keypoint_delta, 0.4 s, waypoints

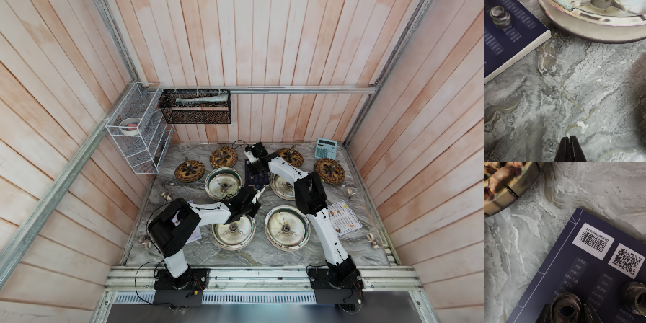R 44 872 669, -28 84 46, 86 1 51, 23. L 52 853 451, 47 70 54, 75 1 -66, 0. Camera 907, -1 77 64, 100 2 0

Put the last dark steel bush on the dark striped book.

R501506503521497518481496494 L491474507508481517507481516
